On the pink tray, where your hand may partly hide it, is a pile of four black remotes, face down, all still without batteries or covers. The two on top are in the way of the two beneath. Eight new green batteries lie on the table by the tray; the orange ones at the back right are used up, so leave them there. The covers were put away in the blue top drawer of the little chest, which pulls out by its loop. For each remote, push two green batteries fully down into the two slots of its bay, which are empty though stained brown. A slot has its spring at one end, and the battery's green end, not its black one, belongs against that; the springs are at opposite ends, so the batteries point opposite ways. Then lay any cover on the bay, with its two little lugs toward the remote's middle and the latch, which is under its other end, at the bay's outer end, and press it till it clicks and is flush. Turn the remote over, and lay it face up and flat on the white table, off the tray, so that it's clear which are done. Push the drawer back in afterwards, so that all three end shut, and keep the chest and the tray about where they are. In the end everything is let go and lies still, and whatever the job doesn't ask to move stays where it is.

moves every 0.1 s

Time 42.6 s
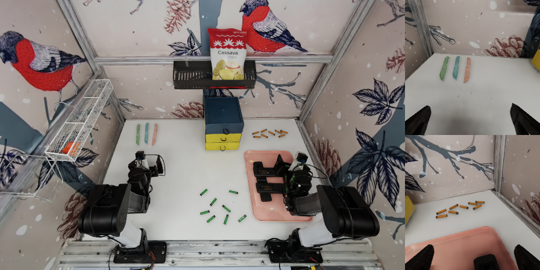C550 R602691373521515597597511477096 L434692373493517598600498508095

R490501496498493496460
R480503492497487491460
R472503488496481488460
R468502488496478485474
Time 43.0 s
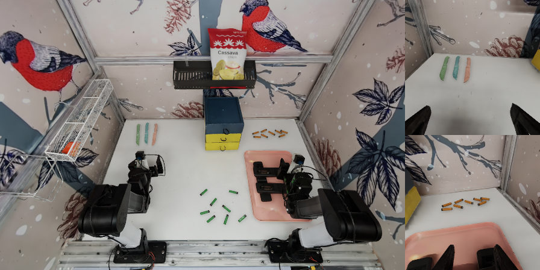C550 R598692370512517598599504487042 L434692373493517598600498508095

R465501489496475484484
R464504488495474484500
R463507487494474483500
R463509485493474483500
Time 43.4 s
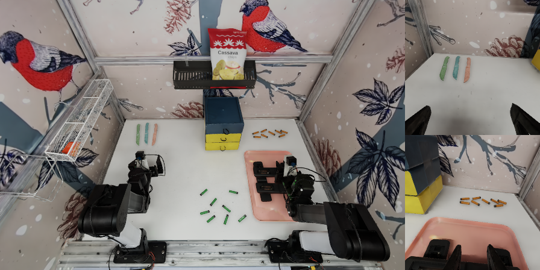C550 R589691367493520598599490509032 L434692373493517598600498508095

R462511485493474483500
R461512484492474483500
R462513484492474484500
R463511485492474484500
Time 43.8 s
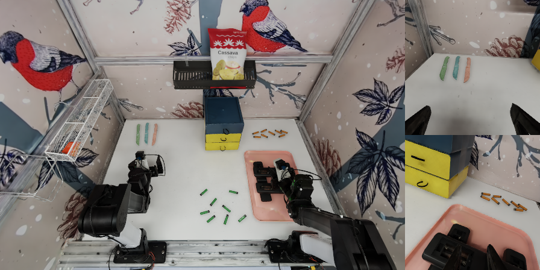C550 R579694363474529592591476533032 L434692373493517598600498508095

R464507487494474484500
R463506486494473484500
R464506485494473484500
R465506484494474484500
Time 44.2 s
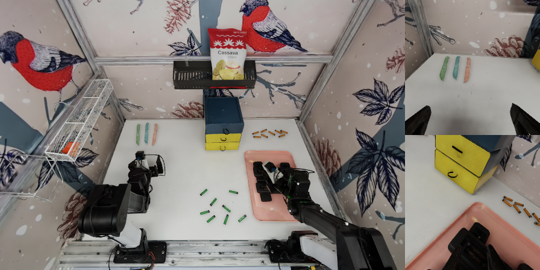C550 R569696359458539582576466555032 L434692373493517598600498508095

R465506483494474484500
R466506482494474484500
R467506482494474484500
R468506482494475485500
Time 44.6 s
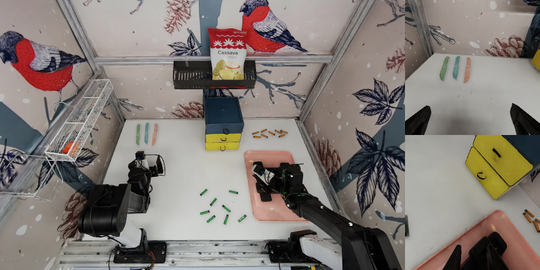C550 R559697355447551568554459573032 L434692373493517598600498508095

R468508481494475485500
R469509480493475485500
R470508481493475485500
R471506482494475485500
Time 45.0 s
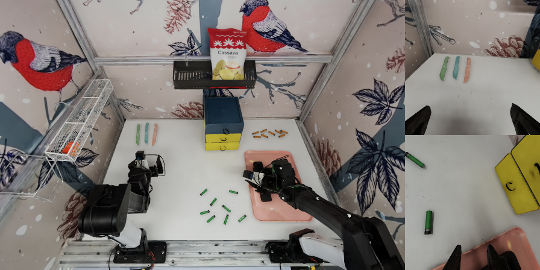C550 R549699351441563550528458586032 L434692373493517598600498508095

R472506481494475484500
R473507480494476484500
R474508480494476484500
R476509480493477484500
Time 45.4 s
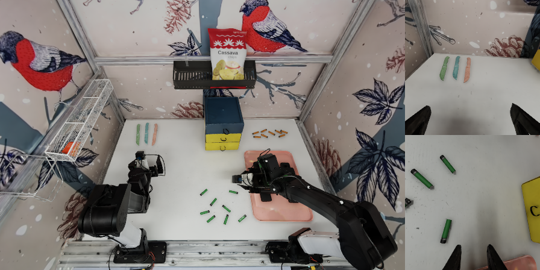C550 R538700346440574532500460592032 L434692373493517598600498508095

R477509480493477483500
R477508480493477483500
R478507480494477483500
R479508479493477483500
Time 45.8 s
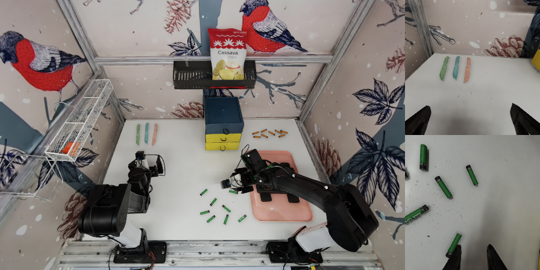C550 R529702343447583515472466590032 L434692373493517598600498508095

R480509479493477483500
R481509479493477482500
R484512479493477482500
R486514478492477482500
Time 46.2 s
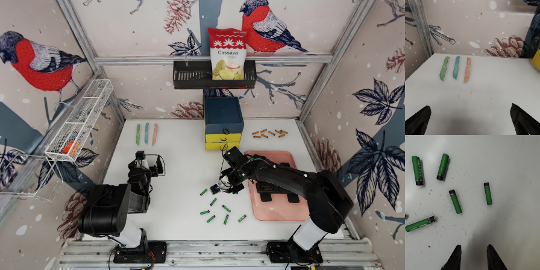C550 R519705339458591500448476582032 L434692373493517598600498508095

R490517479492478483500
R494517481492480484500
R498515483493483486500
R503509486495488490500
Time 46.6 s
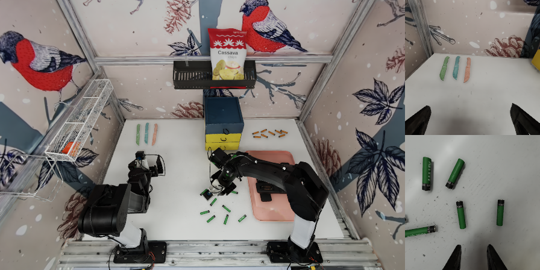C550 R514710336471595490432486572032 L434692373493517598600498508095

R504507487495490491500
R503506487495490492500
R500507489495490492500
R500508488495490492500
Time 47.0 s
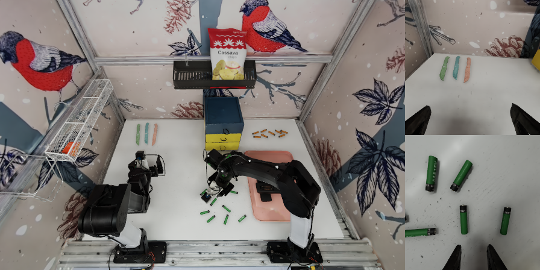C550 R513712335476596487426491566032 L434692373493517598600498508095

R501507488495491492500
R501507488495491492500
R502505489495493493500
R505504489496495494500
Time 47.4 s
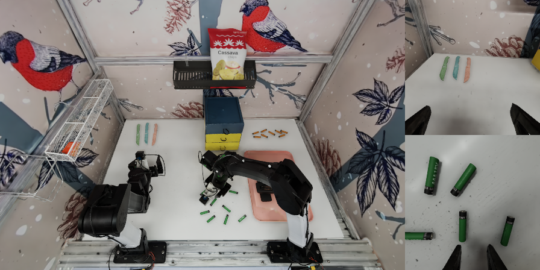C550 R511714334481597484421495562032 L434692373493517598600498508095

R507502490496496495500
R507501491496497495500
R506500491496497495500
R506500491496498496500
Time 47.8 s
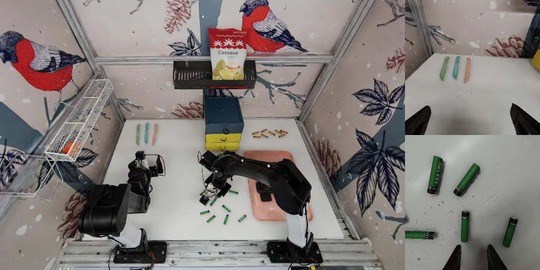C550 R512714334483597483420497560032 L434692373493517598600498508095

R505501492497498496500
R505501493498499497500
R503501496
hold
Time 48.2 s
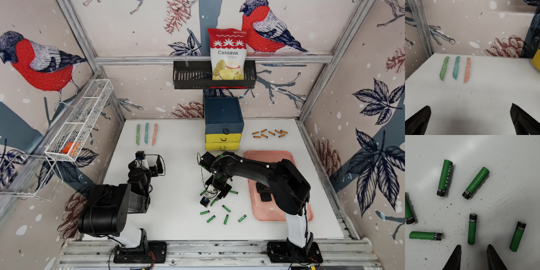C550 R513714332486597481419500559032 L434692373493517598600498508095

hold
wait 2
R499504500500502501500
R500508500500504501500
R500512499500506501500
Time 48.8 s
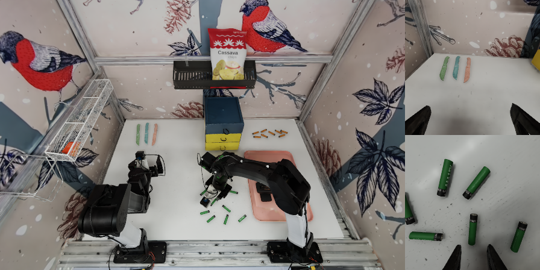C550 R513715332486597481420501560032 L434692373493517598600498508095

R501514499500507501500
R499510500500507501500
R497509502500505502500
R497509502500504502500
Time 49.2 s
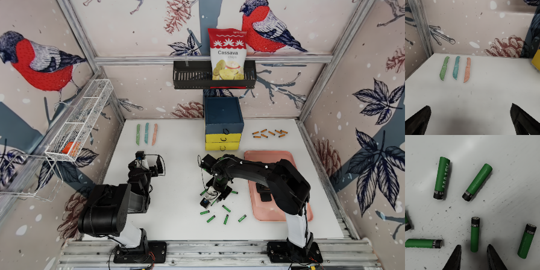C550 R513717331486597481422500562032 L434692373493517598600498508095

R498511501500503501500
R500512500499503501500
R499512500500503501500
R499509500
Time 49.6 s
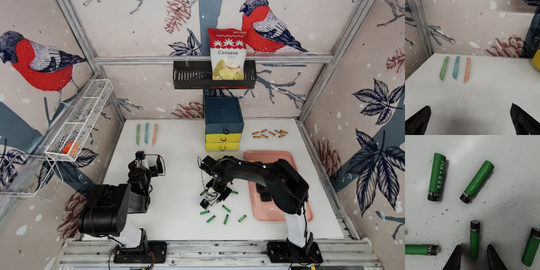C550 R513720331486597481422501563032 L434692373493517598600498508095

R499506501
R499504501
R500504500
R500504500
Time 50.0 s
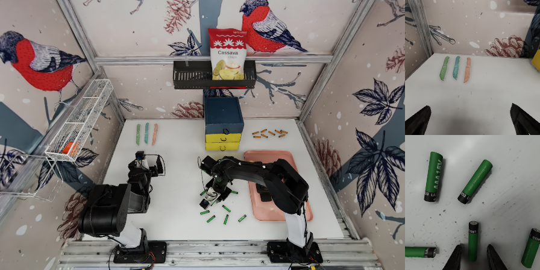C550 R513721332485597482422500563032 L434692373493517598600498508095

R500504499
R500502500
R500502500
R500502500499501501468
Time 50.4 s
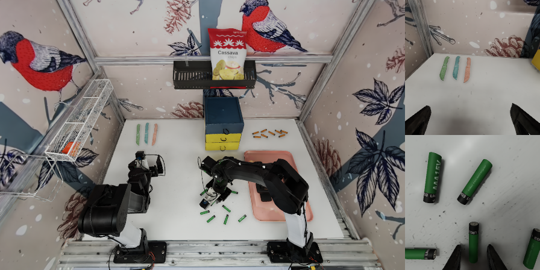C550 R513721332485597482423500564023 L434692373493517598600498508095

R501502499499501501468
R502502499499500500488
R501502499499500500492
R501502499499500500492
R501502499499500500492
R501493499500501500492
R501484498
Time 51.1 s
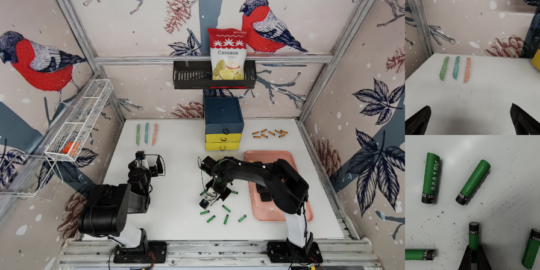C550 R513721332484597482424500564009 L434692373493517598600498508095

R502466499500504499492
R503448500500505499492
R511439507502509499492
R520439512504512500492
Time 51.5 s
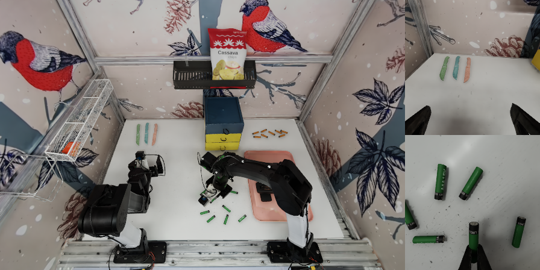C550 R514711332484597482427501568009 L434692373493517598600498508095

R535456514503514497492
R544472518503515495492
R544482518503514495492
R545488516503514495492
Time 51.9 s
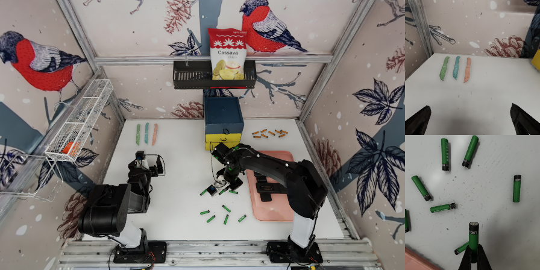C550 R525705338485598486439502579009 L434692373493517598600498508095

R544487517504514496492
R544487518505514496492
R531487514505510498492
R530487514504509498492
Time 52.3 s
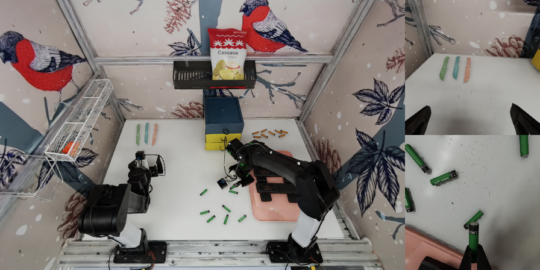C550 R538705343487599490451503587009 L434692373493517598600498508095

R533488516505510497492
R539488519505512497492
R532488515505510497492
R531487515505509497492
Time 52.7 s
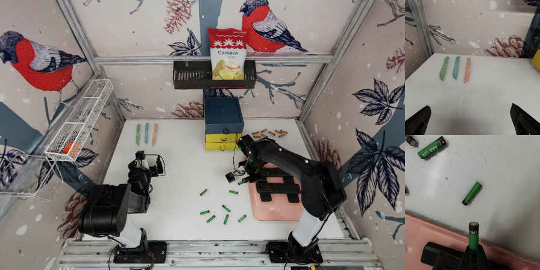C550 R548705348489599492463503593009 L434692373493517598600498508095

R533488516505510497492
R540489518505512497492
R532488514505509497492
R531488515506509497492
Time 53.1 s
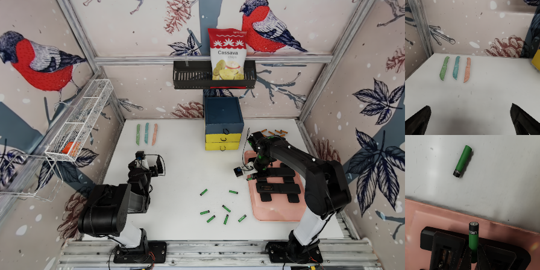C550 R559705353491599495475503597009 L434692373493517598600498508095

R532488516506509497492
R537488519506510497492
R532488517506509497492
R525490515506507497492
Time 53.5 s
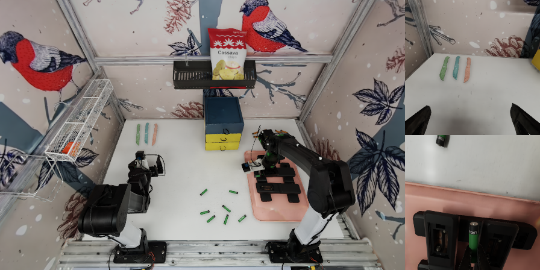C550 R569705357492600497487502599009 L434692373493517598600498508095

R520493514506505497492
R519494514506505497492
R519495513505505497492
R516496511504504497492
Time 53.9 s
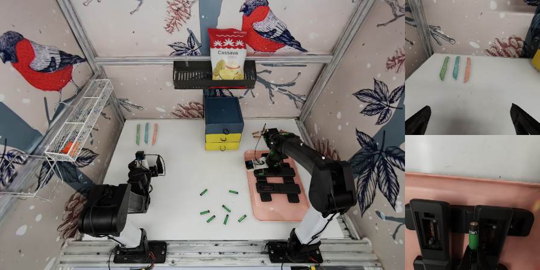C550 R574705360494600500493499600009 L434692373493517598600498508095

R513497509503503498492
R512498508503503498492
R511499508502503498492
R511499508502503498492
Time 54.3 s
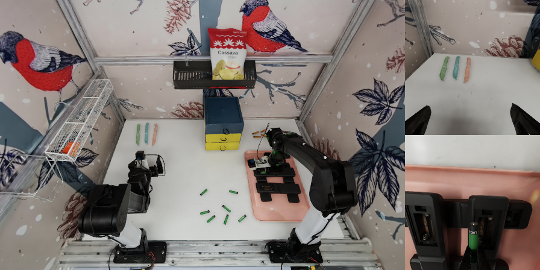C550 R577706361494600502496498600009 L434692373493517598600498508095

R511500507502502498492
R509498506502502498492
R506497505502501498492
R504496504
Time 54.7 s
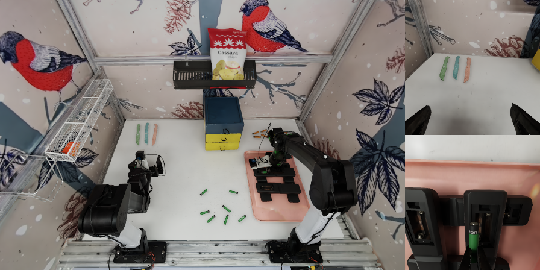C550 R578706362495600502498497600009 L434692373493517598600498508095

R504496503
R504496503
R504496503
R503496503
R502496503
R501496503
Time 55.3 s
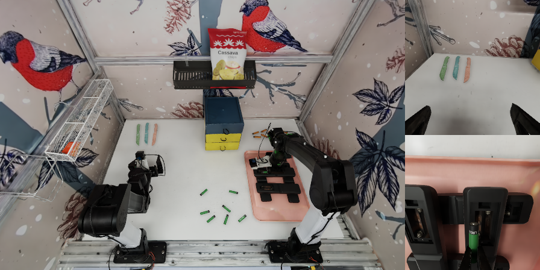C550 R579706362496600503498497600009 L434692373493517598600498508095

R500496503
R500497502
R500498501
hold
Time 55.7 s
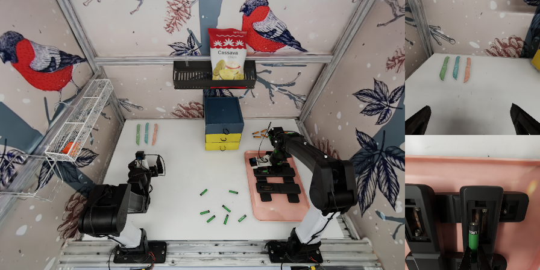C550 R579706363496600504498496600009 L434692373493517598600498508095

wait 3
R499502500
R499504501
R499506502
R499508503499499500492
R498510503
R497511503
R496510504
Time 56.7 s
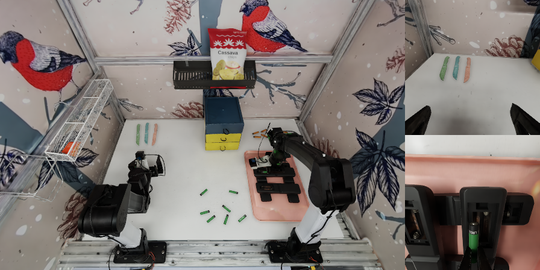C550 R579707363497600502498498600009 L434692373493517598600498508095

R495511503
R494510502
R492510500
R493509498
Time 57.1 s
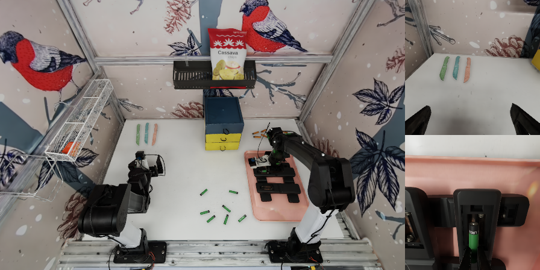C550 R579708364496600504498496600009 L434692373493517598600498508095

R494508498
R496508498
R496508497
R496508497
R496508497
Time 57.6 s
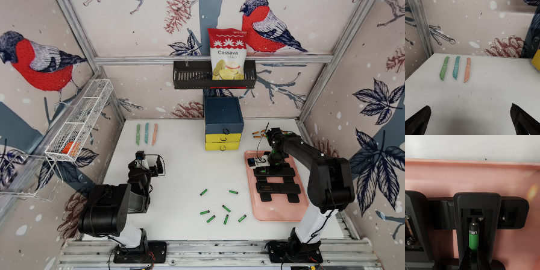C550 R578709364496600503498496600009 L434692373493517598600498508095

R497507498
R498504499
hold
hold
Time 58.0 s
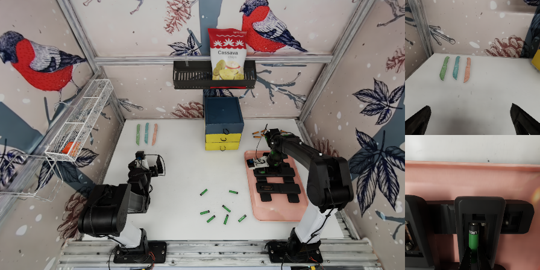C550 R577710364497600503498497600009 L434692373493517598600498508095

hold
hold
R500500499500500500514
R500500500500500500507
hold
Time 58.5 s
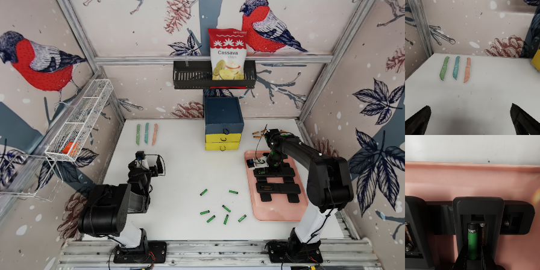C550 R577710364497600503498497600017 L434692373493517598600498508095

hold
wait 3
R500490500
R500481500
R500481500
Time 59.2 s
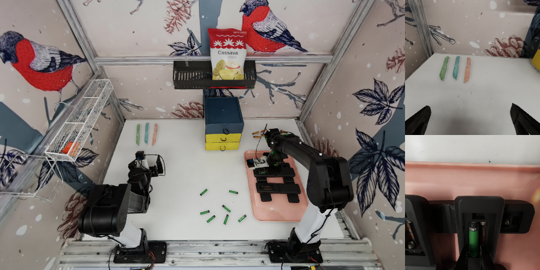C550 R577709364497600502498498600016 L434692373493517598600498508095

R500484501
R500490499499500498500
R500492499497500496500
R500492500498500496500
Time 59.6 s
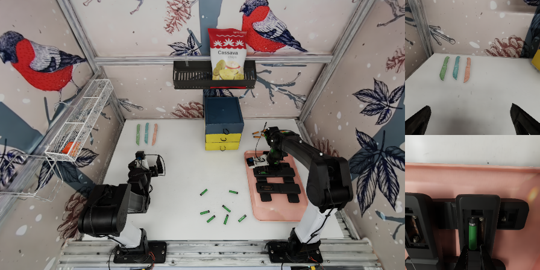C550 R577707364498600502497498600016 L434692373493517598600498508095

R502495500498501497500
R503498498498501498500
R503498498
R502498500
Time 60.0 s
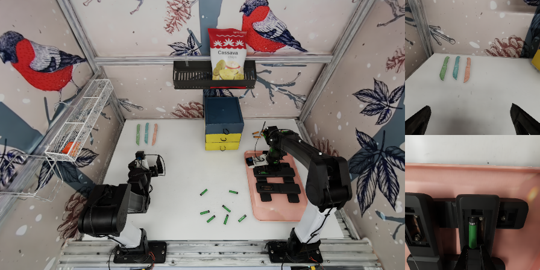C550 R577706364499600500498500600016 L434692373493517598600498508095

R502498500
R502498501
R502498500
R501499500
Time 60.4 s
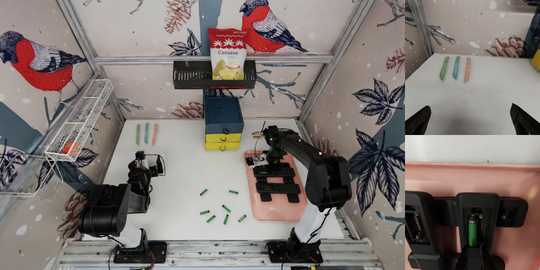C550 R577706364500600500498500600016 L434692373493517598600498508095

hold
hold
hold
R501502500500500500492
R501503498500500500492
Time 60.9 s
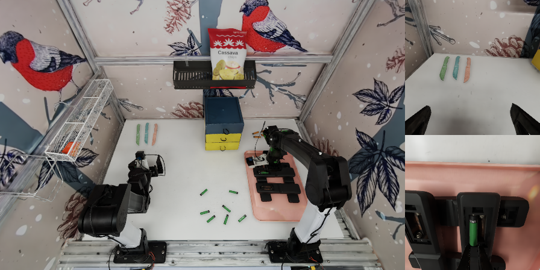C550 R577706364500600500498500600009 L434692373493517598600498508095

R500506499
R500509499
R500512499
R500512498
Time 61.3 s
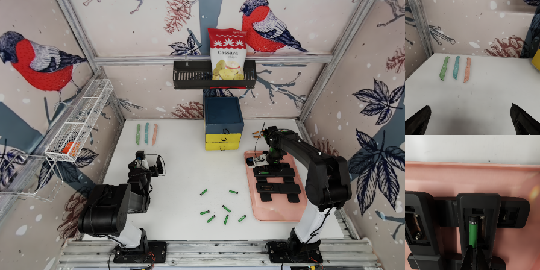C550 R577707364500600500498500600006 L434692373493517598600498508095

R500513499
R500513500
R500514500
R500513500
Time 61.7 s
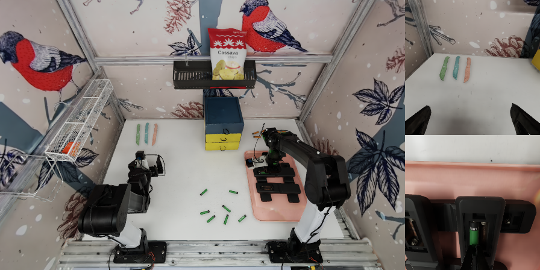C550 R577709364500600499498501600006 L434692373493517598600498508095

R500512499
R500514497
R500515496499500500500
R500516495
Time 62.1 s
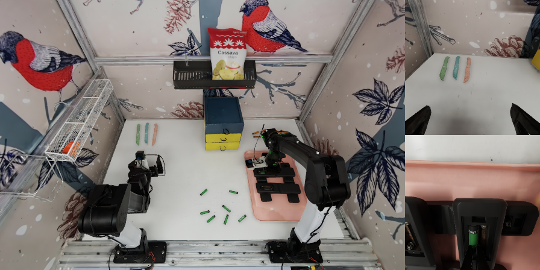C550 R577711364500600500498500600006 L434692373493517598600498508095

R500517494497500500500
R500516494
R501518493496500500500
R500521491496500500500
R500523491495500500500
R500525489495500500500
R501528487494500499500
R501529487493500499500
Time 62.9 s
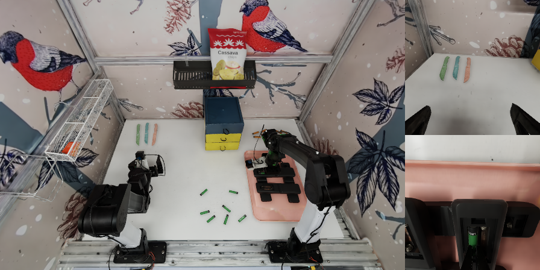C550 R577711364501600500498500600006 L434692373493517598600498508095

R500500500500500500500
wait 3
R498488499500498500500
R496475496500496501500
R488476484500493501525
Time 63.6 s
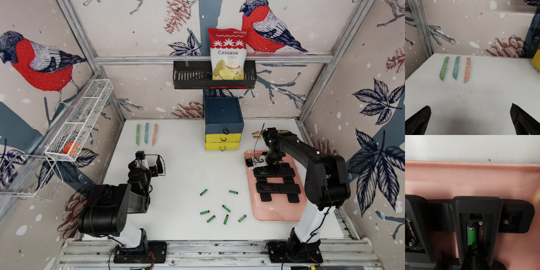C550 R577708364501600500498500600012 L434692373493517598600498508095

R480482470500489502525
R474488459500487502514
R473492454499486502500
R474495457499486503500
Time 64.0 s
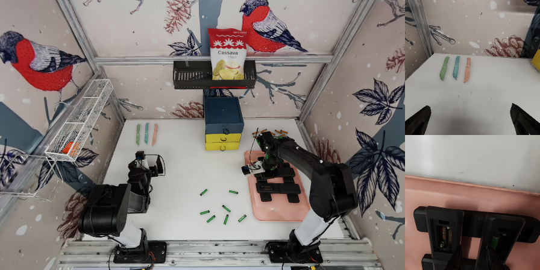C550 R570705353500600500485500599030 L434692373493517598600498508095

R473497458499487503500
R481497470499491503500
R480497470500491504500
R479497467500491504500
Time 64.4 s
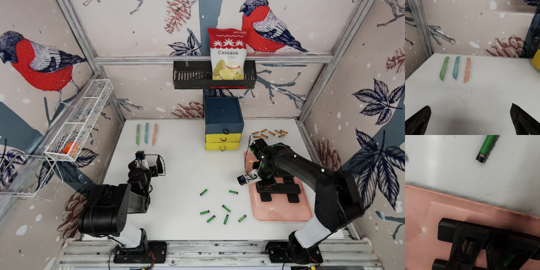C550 R563705344500600499474501597030 L434692373493517598600498508095

R474498460500489504500
R479497471500492505500
R480498471500493505500
R478499468499493504500
